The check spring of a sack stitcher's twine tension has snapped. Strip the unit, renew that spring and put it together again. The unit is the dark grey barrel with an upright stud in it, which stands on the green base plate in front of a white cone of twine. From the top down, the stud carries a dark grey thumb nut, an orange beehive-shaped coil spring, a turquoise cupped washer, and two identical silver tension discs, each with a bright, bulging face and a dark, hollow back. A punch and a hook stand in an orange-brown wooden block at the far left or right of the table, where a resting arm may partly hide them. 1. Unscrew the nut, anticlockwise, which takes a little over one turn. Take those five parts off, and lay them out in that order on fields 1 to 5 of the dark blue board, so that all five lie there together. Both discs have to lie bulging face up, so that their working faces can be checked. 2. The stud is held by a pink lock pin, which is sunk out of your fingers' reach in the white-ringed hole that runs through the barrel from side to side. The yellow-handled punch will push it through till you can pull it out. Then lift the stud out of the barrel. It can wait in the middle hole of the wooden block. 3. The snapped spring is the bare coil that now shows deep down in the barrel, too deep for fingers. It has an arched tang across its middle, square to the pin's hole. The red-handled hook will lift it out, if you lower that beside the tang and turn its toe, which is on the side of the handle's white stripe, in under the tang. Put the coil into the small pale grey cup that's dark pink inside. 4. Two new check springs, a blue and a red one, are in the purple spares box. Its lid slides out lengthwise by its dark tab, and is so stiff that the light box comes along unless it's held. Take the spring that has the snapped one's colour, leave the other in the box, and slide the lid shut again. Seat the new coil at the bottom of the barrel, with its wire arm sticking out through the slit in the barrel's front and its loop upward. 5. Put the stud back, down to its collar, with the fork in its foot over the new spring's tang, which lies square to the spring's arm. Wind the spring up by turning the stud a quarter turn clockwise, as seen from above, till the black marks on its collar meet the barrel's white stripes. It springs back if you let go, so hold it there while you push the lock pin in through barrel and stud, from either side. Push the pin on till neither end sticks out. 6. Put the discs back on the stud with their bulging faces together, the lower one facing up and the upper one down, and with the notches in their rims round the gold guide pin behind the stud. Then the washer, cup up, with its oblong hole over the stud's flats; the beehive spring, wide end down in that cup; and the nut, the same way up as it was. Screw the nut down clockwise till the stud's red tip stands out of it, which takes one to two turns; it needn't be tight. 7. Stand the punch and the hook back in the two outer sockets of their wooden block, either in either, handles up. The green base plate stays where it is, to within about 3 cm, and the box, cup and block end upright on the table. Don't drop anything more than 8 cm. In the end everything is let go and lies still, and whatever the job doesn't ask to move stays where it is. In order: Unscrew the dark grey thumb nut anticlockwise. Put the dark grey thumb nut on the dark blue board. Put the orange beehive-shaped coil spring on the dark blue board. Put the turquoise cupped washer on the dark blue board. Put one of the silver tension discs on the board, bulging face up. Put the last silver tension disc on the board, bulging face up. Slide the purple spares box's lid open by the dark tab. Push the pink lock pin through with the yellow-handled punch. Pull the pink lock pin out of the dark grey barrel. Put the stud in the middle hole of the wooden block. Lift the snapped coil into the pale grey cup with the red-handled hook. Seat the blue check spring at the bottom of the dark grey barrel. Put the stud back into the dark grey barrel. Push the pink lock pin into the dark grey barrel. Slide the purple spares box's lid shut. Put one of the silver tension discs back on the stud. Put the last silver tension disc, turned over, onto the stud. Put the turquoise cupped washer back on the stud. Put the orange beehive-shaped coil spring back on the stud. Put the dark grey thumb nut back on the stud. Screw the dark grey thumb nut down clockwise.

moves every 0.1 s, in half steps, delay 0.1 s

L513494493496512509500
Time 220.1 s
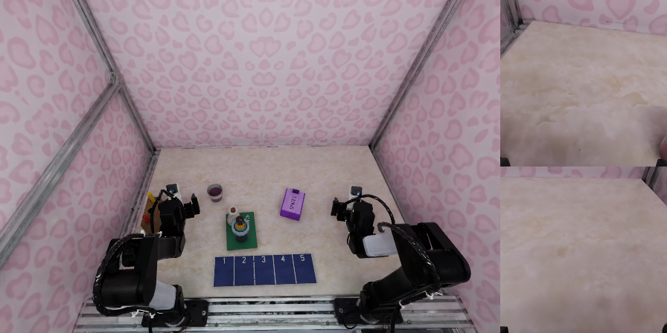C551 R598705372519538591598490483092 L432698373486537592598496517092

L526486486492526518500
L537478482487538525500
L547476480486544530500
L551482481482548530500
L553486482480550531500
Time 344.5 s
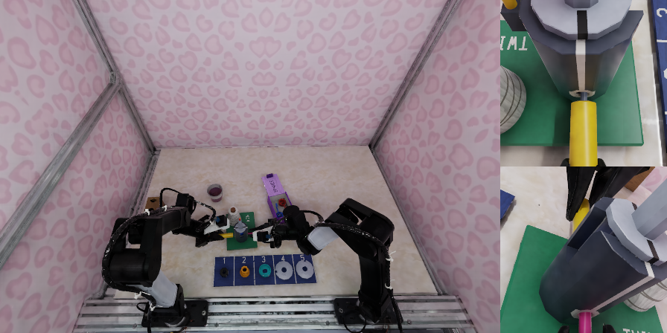C551 R499715341408536514493450586019 L474715338570571506509500400016

R502502498500498500488
R502502498500498500491
R502502500500498500494
R502502500500500500494
R502502500500500500495
hold
R510502500 L491500498
R519502502 L480500494500502500490
R527502500 L470500492
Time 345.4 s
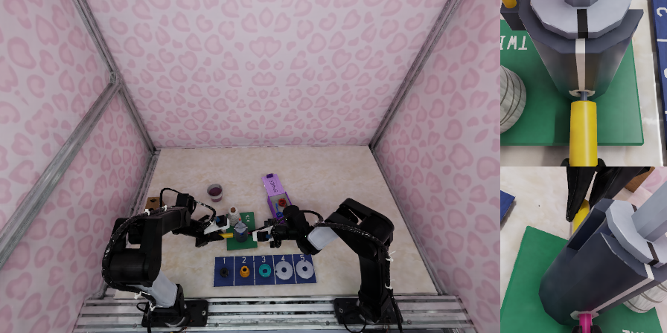C551 R499715341408536514493450586006 L473715338570571506508500400016

R535502501 L463500492
R543502501 L461500488
R547502500 L460500486496504499490
R544488495497502497494 L456492487494502499490
R539474490497504495494 L455482489494502499490
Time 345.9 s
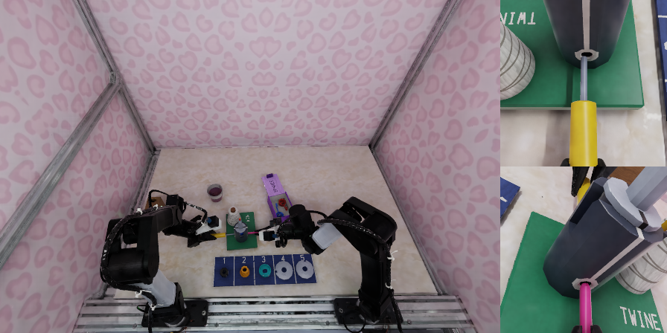C551 R505716342408536513493450586006 L466715338570571508510502400016

R522444477 L452470494493502508490
R512428469 L448466497492504518490
R511436467498498500494 L447464503490504531490
R511448467498500498494 L444462508489504541490
R515476448495500497494 L439462509488502548490
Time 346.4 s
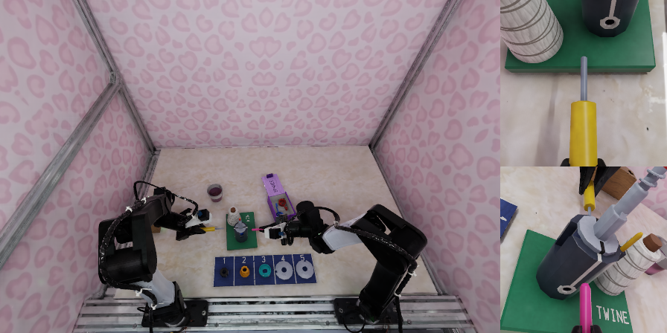C551 R508704340407534515495447584006 L455709343562578509509504401016

R519496428493502495494 L435464510487502552490
R521518420493502495494 L432466509485500552490
R521528426493502495494 L432468507483498555490
R513514458 L430470507483496555490
R507496486501506504494 L428474507481496555490
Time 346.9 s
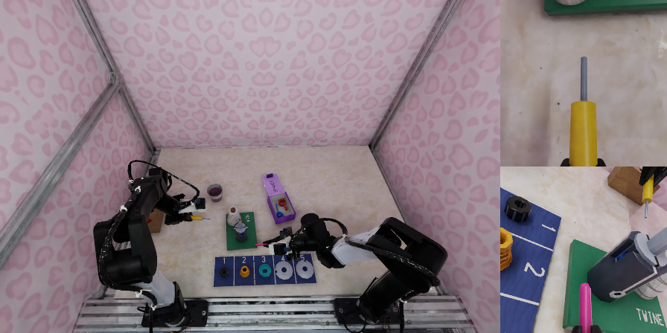C551 R512706325408538510489450586006 L443700351535593510507508401016

R501480504503508505494 L426478510481494555490
R501480506503506505494 L425478512481494555490
R502486502501506504494 L423474513484494557490
R502488502501506504494 L421472513486494556490
R502490500 L421470515486494558490
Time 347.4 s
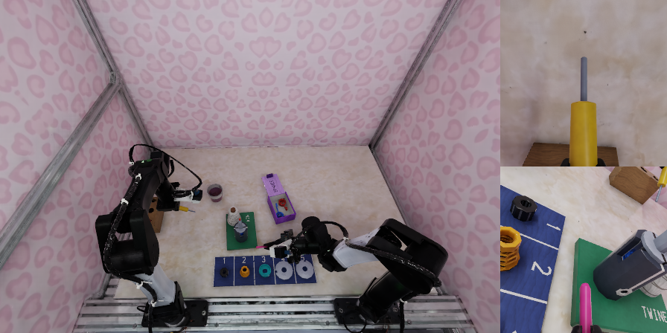C551 R512706325408537513492450586006 L429693358499600507506507400016

R500494500 L421468515486494558490
L422466517486496558490
L420464517486496558490
L420464519488496560490
L421462521488496560490
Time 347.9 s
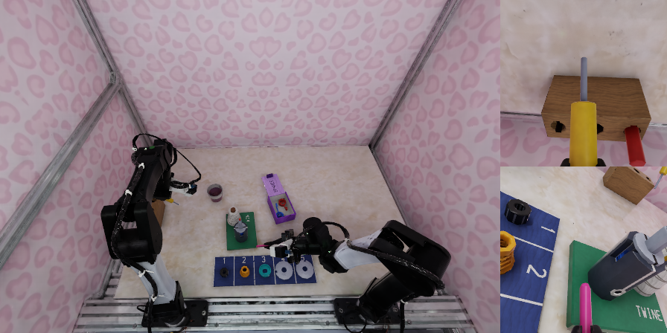C551 R512705325408536514494449586006 L416685365467594504505506400016

L423466521488496560490
L429470520490496555490
L439476513490496547490
L449488509492496539490
L455496510493498534490
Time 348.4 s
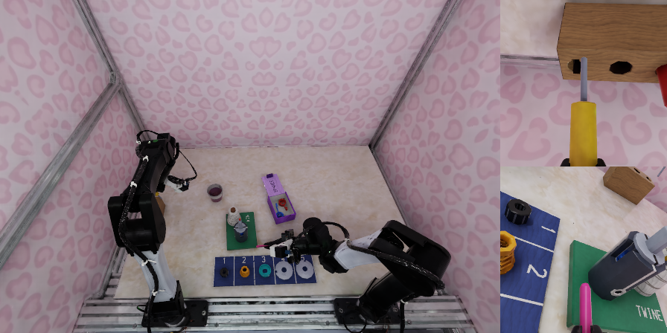C551 R512705325408536514494449586006 L406681370444583501505505400016

L461502510494498530490
L466506512496498528490
L471510508495498524490
L477514505494498518490
L482520500493500514490
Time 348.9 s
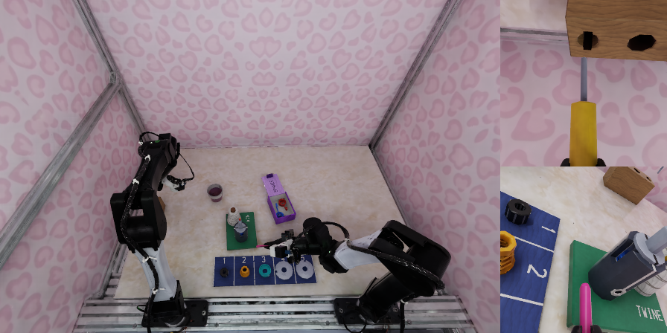C551 R512705325408536514494449586006 L401681372433575501505506400016

L485524499492500512490
L489526496492500510490
L489518496494500510490
L489516496493500508490
L489512496493500508490
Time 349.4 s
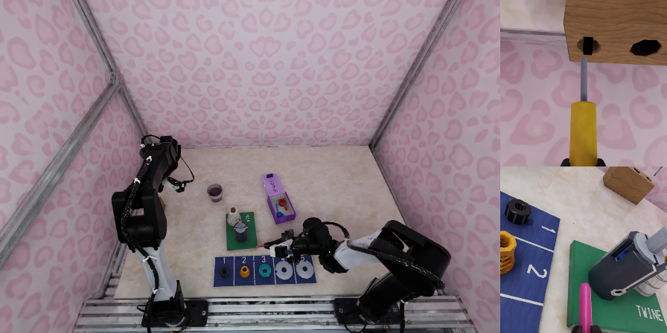C551 R512705325408536514494449586006 L400684372432574500505505400016

L491508496493500508490
L491508496491500508490
L491508496491500508490
L493508495493500508490
L495506497495500505490
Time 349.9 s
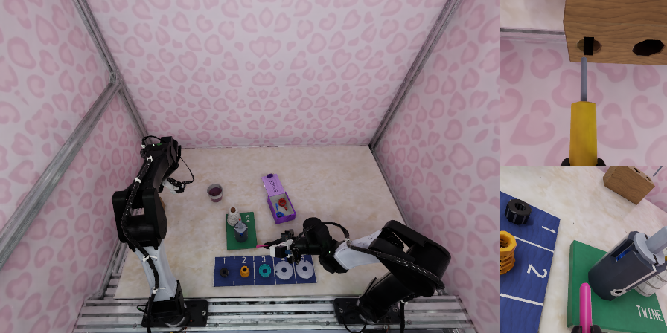C551 R512705325408536514494449586006 L399684372431572499505504400016

L497502497
hold
hold
hold
hold
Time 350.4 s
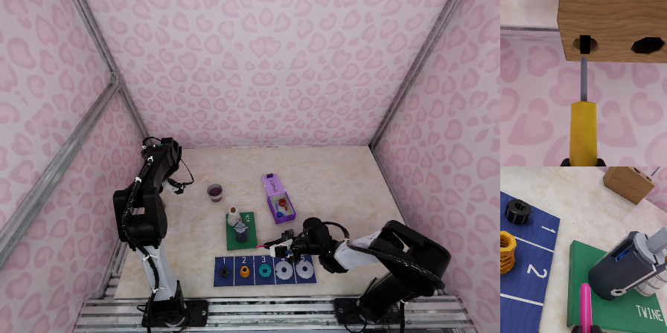C551 R512705325408536514494449586006 L399685372430571499505503400016

L502506502
L504512501
L504512501
L504514501
L505514503
L503514503
L505514503
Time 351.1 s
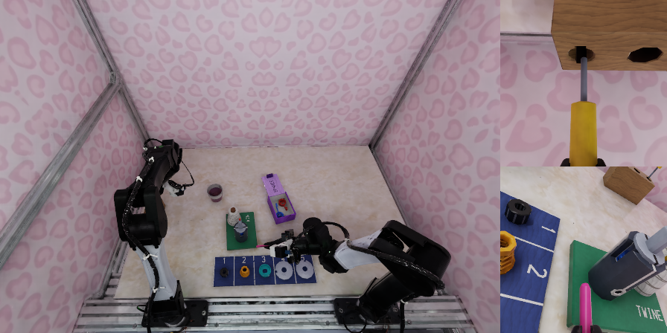C551 R512705325408536514494449586006 L399687371430571497505501400016

L503514503
L503510503
L503504505
L503500505
L503500503
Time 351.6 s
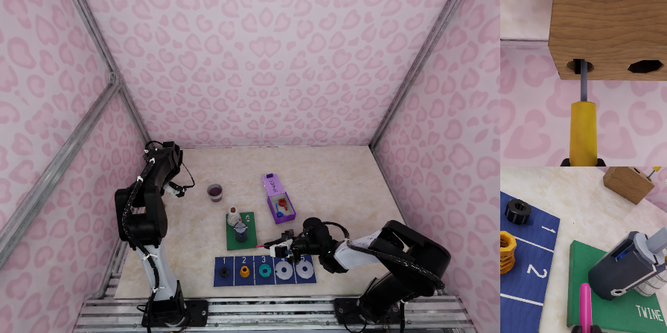C551 R512705325408536514494449586006 L399689371430571497505501400016

L503500503
L505500503
L505500503
hold
hold
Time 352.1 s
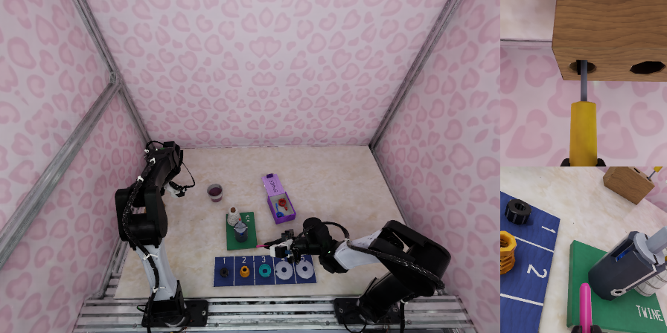C551 R512705325408536514494449586006 L399689372430571498504502400016

hold
hold
L498504500
L498508502
L498514502
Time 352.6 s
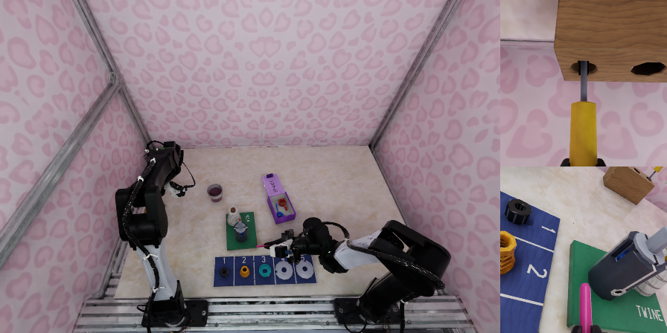C551 R512705325408536514494449586006 L399689372430571499505503400016

L498520502
L499524504
L497524507
L497524505
L498522502
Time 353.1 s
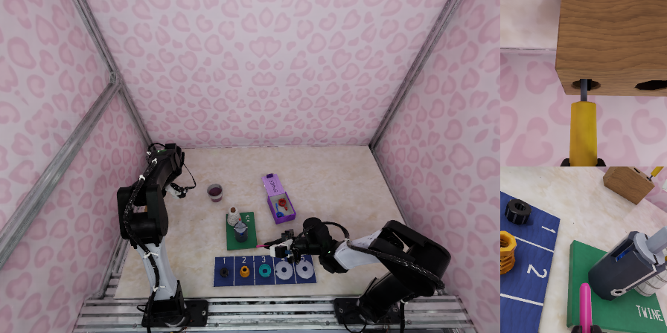C551 R512705325408536514494449586006 L399693373430571498505501400016

L498516502
L498514502
L498514502
L498518500
L498520498
